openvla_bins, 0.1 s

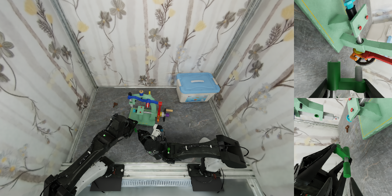R -41 211 735, -57 -39 73, 34 70 63, 27. L -81 179 785, 50 -7 86, 44 -84 -33, 51. Camera 897, 0 -63 -78

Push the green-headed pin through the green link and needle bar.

128 128 128 128 128 128 70 128 128 128 129 128 128 100
